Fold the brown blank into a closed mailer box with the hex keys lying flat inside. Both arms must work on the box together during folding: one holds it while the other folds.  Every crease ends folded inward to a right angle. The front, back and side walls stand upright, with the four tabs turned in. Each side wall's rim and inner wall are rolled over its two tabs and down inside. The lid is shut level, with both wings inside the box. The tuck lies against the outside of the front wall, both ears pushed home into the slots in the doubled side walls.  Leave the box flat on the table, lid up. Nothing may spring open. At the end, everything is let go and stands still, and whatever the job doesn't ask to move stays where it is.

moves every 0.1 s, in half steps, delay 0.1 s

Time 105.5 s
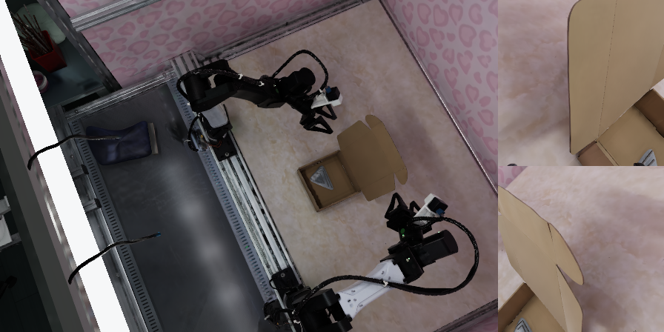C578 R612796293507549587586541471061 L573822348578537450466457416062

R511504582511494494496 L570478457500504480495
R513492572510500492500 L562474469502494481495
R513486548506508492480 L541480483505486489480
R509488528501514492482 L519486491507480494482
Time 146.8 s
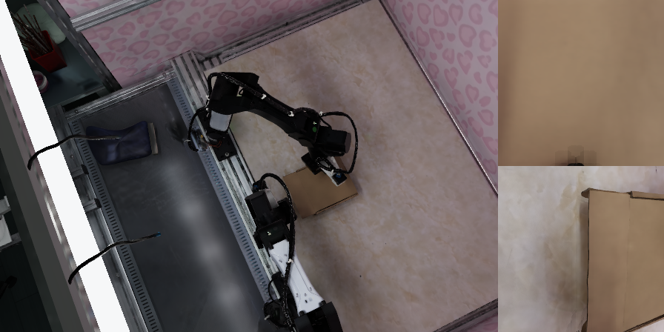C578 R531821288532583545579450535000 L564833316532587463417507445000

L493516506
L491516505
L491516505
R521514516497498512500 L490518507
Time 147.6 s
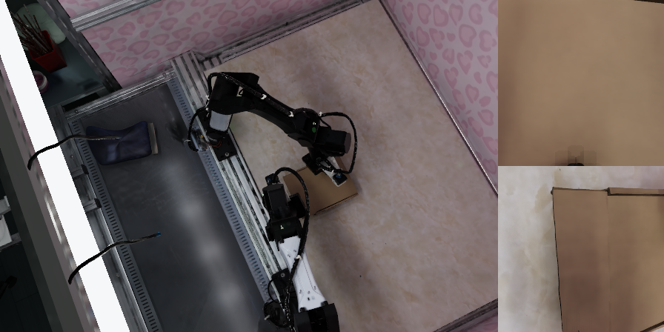C578 R540823293527586542585458532000 L565833315533587463417508445000

R500540513494486519500 L489522506504498506500
R500540509494488517500 L488524508504498506500
R503538503496492514500 L488524508504498506500
R502532501496492514500 L488524508504498506500
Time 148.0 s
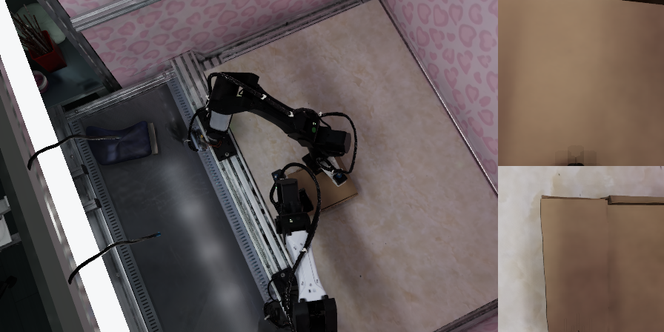C578 R541827295520589542586464536000 L565833315533587463417508444000

R501530503497492512500 L486524507504498506500
R498532499496494509500 L486524507504498506500
R495534496497494507500 L485524509506500507500
R493534492498496505500 L485526509506500507500
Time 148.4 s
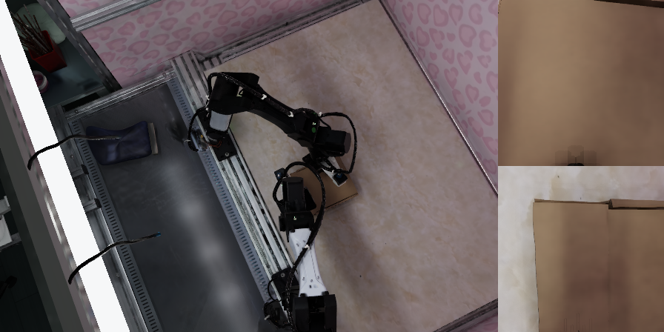C578 R542829296517589542586466537000 L565833315534586462418508444000

R495526491498496505500 L482526510506500507500
R496520494498496505500 L483524508506500507500
R496516494498498505500 L482524510505500509500
R497518492498498505500 L482524510505500509500
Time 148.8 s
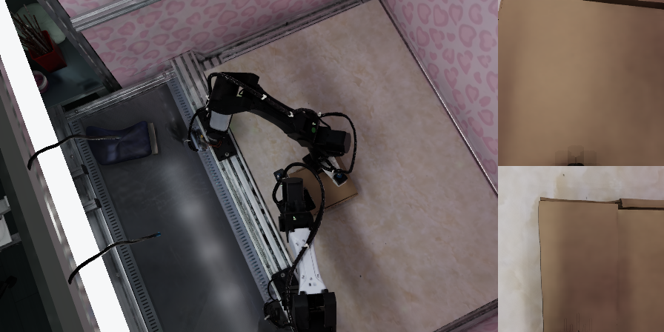C578 R541830297517589542586466537000 L566833315534586462418508444000

R498516490498498505500 L482524510505500509500
R496516489496498505500 L482526510507500508500
R498514490 L482526510507498508500
R497506497 L482526510507500508500
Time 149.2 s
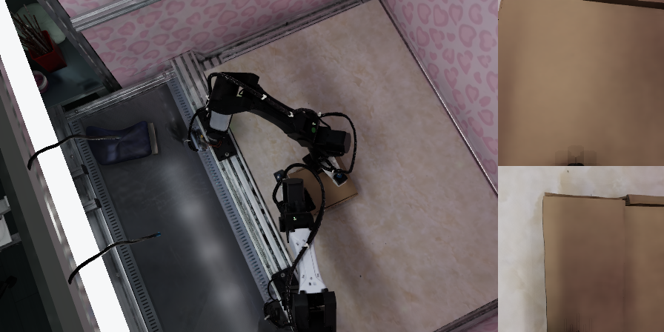C578 R541832296515590541587468538000 L566833315534586462418508444000

R499506497 L482524510505500509500
R499504497 L482524510505500509500
L482524510505500509500
L482526510507500510500
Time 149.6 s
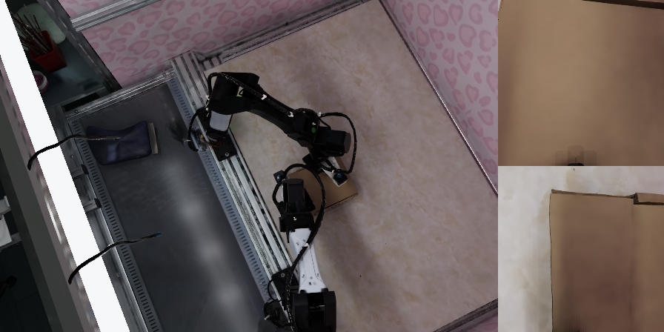C578 R541832295514590541587469539000 L566833315534586462418508444000

L482526510507500510500
L482526510507498508500
R500506500502500496500 L482524510507500508500
R500512500503500493500 L482524510505500509500
R502514501504500491500 L482524510505500509500
R503514503505502489500 L482524510505500509500
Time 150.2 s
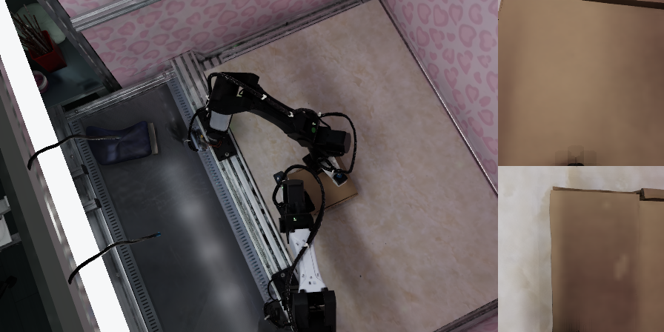C578 R541835295515590541586468539000 L566833315534586462418508444000

R504510506506502487500 L482526510507500510500
R504508506506502487500 L482526510507500508500
R507508508507502485500 L482526510507498508500
R509510509507502485500 L482524510507500510500
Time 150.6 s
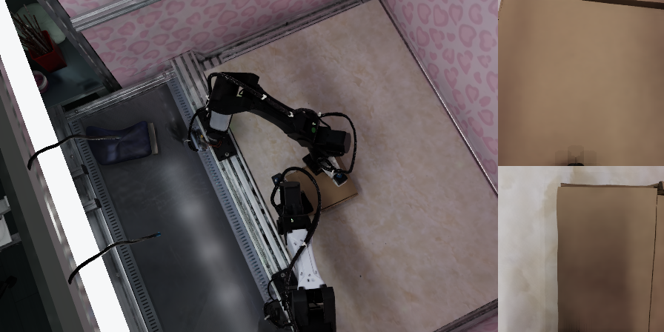C578 R541837295519589542585464539000 L566833315534586462418508444000

R509510509507502485500 L482524510505500509500
R511508509507504484500 L482524510505500509500
R512506512507504484500 L482524510505500509500
R512504512507502484500 L482526510507500510500
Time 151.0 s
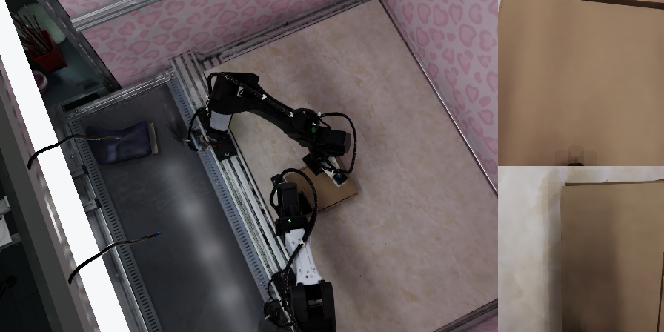C578 R542840295524587543583459538000 L566833315534586462418508444000

R515504511507502484500 L482526510507500508500
R515504511507502485500 L482526510507498508500
R515504511507502485500 L482526510507500510500
R517502512505502489500 L482524510505500509500
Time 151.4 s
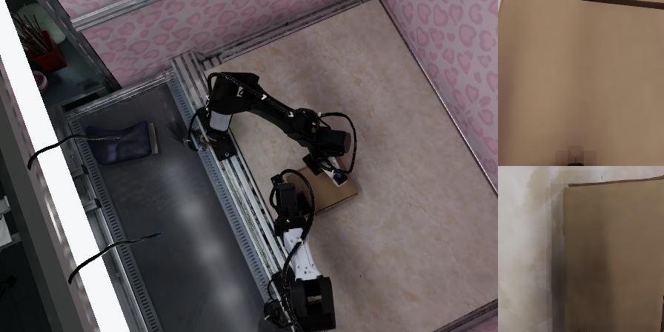C578 R544842296528585544581454537000 L566833315534586462418508444000

R517502512506502492500 L482524510505500509500
R518500513505502494500 L482524510505500509500
R519500511505502494500 L482526510507500510500
R523500513502502495500 L482526510507500510500
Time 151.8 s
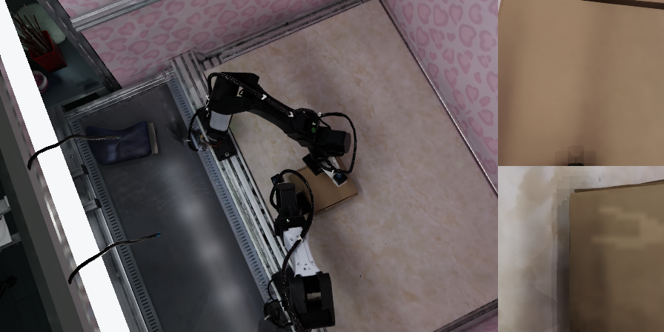C578 R545843297529584545580453537000 L566833315534586462418508444000

R522498510502502495500 L482526510507500508500
R521498512 L482526510507500510500
R518496513 L482524510507500510500
R515496511 L482524510505500509500
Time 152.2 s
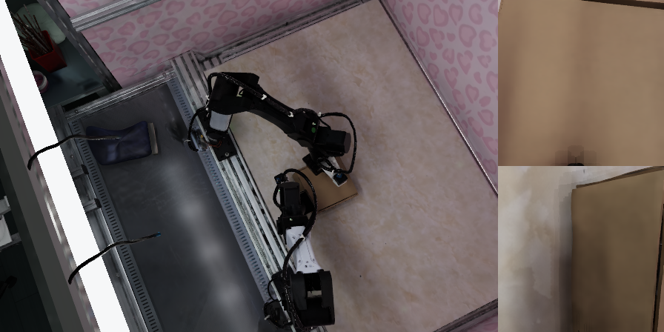C578 R548844298531584545580452537000 L566833315534586462418508444000

R510494511 L482524510505500509500
R510492511 L482526510507500510500
R508492510 L482526510507500510500
R508492510 L482526510507500510500
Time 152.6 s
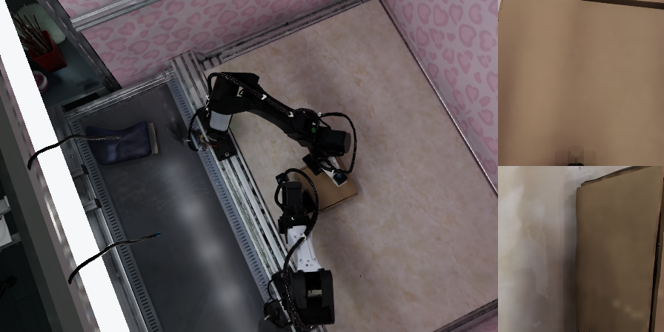C578 R548844298530585544579452538000 L566833315534586462418508444000

R510492511505502498500 L482524510507500510500
R510490511505502498500 L482524510507500510500
R508490510505502498500 L482526510507500510500
R508490510504502495500 L482526510507500510500
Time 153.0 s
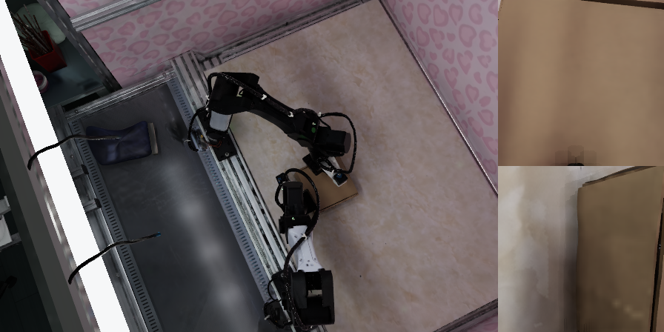C578 R548844298529585544580453538000 L566833315535586462418509444000

R507492510504502495500 L482526510507500510500
R507492510504502495500 L481524509505500509500
R507492510504504495500 L481524509505500509500
R507492510503504497500 L481524509505500509500
R505492509 L481524509507500510500
R503492508 L479526508506500511500
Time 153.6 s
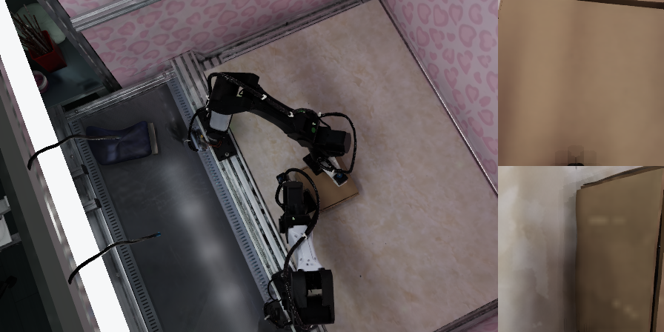C578 R549844298530584545579452538000 L566833315535586463418509444000

R504492506 L479526508506500511500
R502492505 L479524508504500511500
R502492505 L479524508504500511500
R500494504 L479524508504500511500
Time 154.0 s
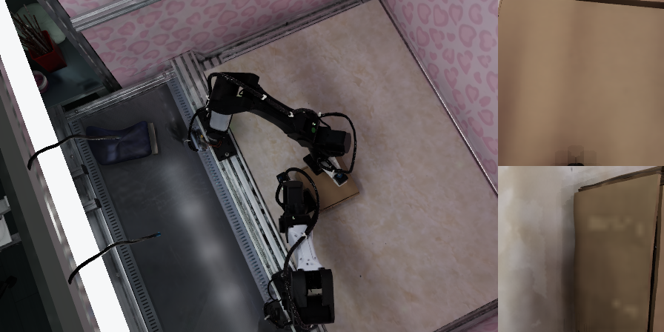C578 R549844299531584545579451537000 L566833315536586463418510444000

R501496503 L477524507504500511500
L477524507504500511500
L477524507504500511500
L477524507504500511500
R484492486 L477524507503500512500
R468484474 L475524506505500513500
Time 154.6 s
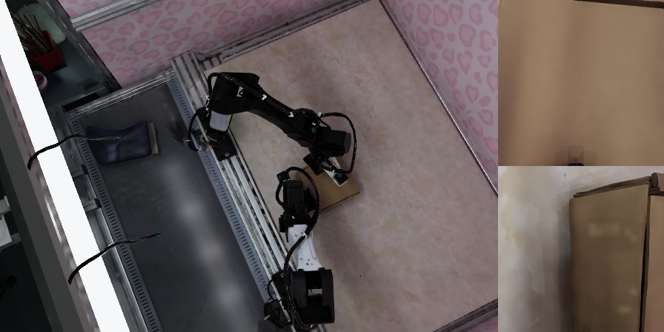C578 R549843299531584545579451536000 L567833315536586463418510444000

R466466454500498500514 L482502505505500513500
R466454434497496501512 L492478503504500511500
R479450411492498503526 L486450516504500511514
R486460395483498503517 L479426528503500508513
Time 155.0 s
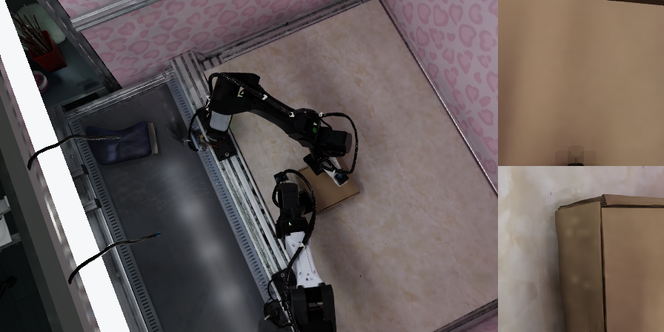C578 R546831297534578553579446529020 L565833316531588465418507444003

R491468384477496503526 L475400541500500500527
R492472382474494504518 L475372550497502492517
R491472388474494504522 L474358556495502487526
R491472399477494503514 L472360553492504488518
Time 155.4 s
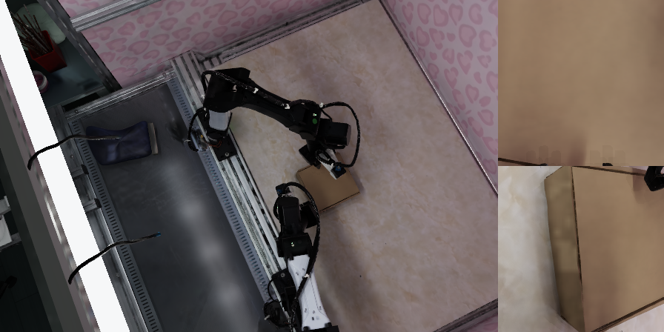C578 R547820285534578553579446528053 L560822324528591468418505443038

R489494423477494503507 L473390536493506490522
R489516442477494503500 L477416522494506493514
R489530457477494503500 L482436510494506493507
R486528467480492504500 L490440507493504490500
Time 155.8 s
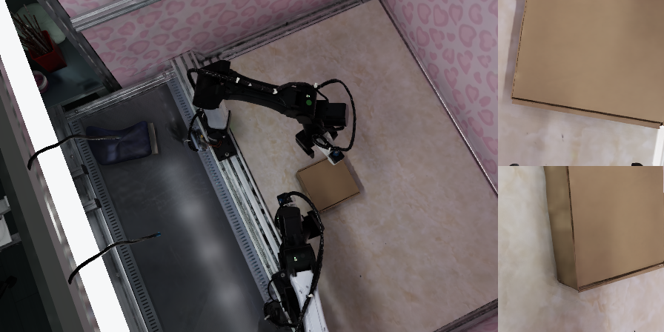C578 R548816279535579551579446529060 L556813329526591468418504443060

R484524473483492503500 L497436507492504488500
R485524475485492504500 L501432507491504485500
R485520480487494505500 L504430506492502483500
R490518484491496505500 L502432505492502483500
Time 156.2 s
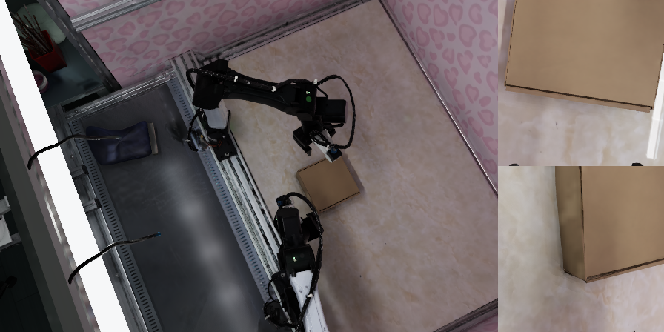C578 R547817277534581548579448533060 L554811331524592468417502444060

R492514490494496504500 L504438502492502483500
R494510495 L507442499492502483500
R497508497 L510446498492502483500
R499506497 L510448498491502481500
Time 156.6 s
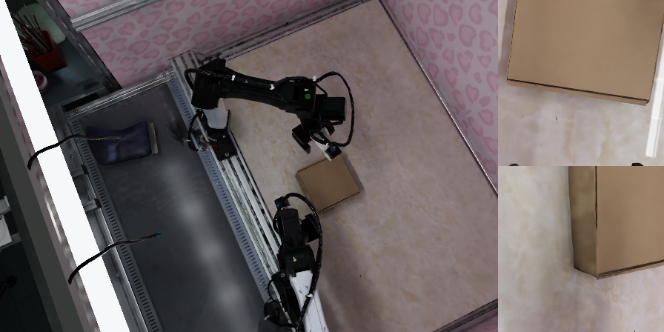C578 R546818276532583546579450535060 L553810331524592468417502444060

R501506498 L512448497491502481500
L512448497491502481500
L512454497492502483500
L511470496496502489500
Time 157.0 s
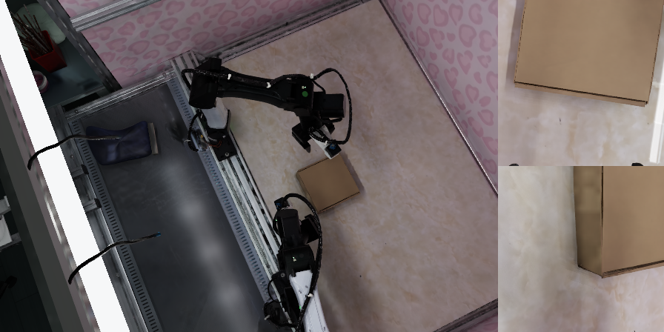C578 R546819275532583545579450536060 L554805331529589466417505444060

L505488498
hold
hold
hold
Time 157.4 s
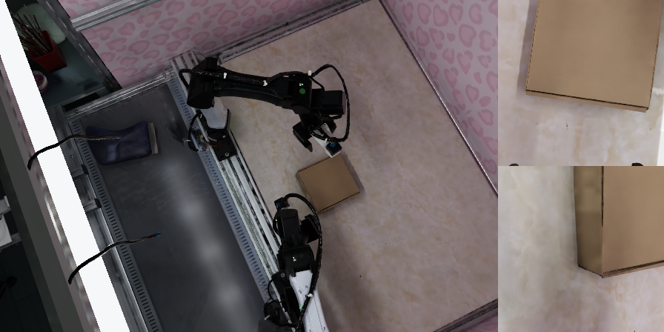C578 R546819275532583545579450536060 L554803331531588464417507444060

hold
hold
hold
hold
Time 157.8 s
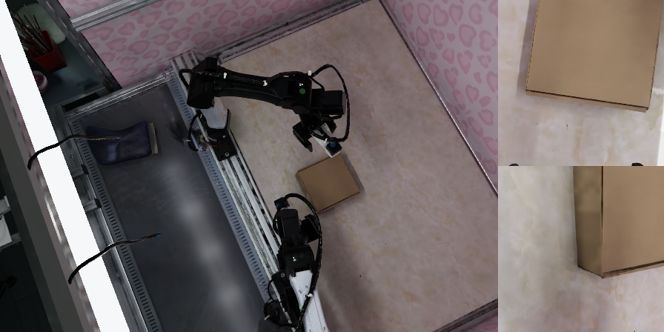C578 R546819275532583546579450536060 L554803331531588464417507444060

hold
hold
hold
hold
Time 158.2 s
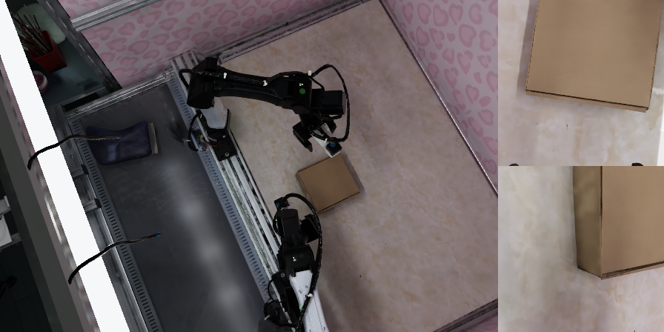C578 R546819275532583546579450536060 L554803331531588464417507444060

hold
hold
hold
hold
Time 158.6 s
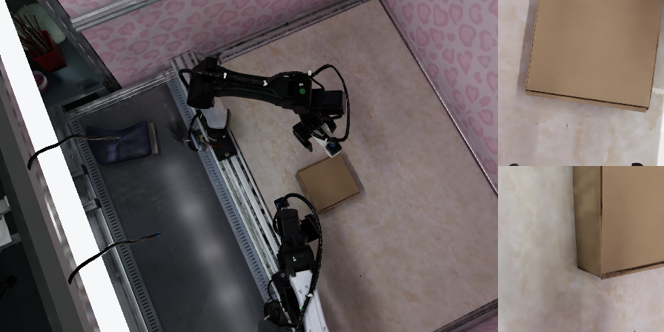C578 R546819275532583546579450536060 L554803331531588464417507444060

done
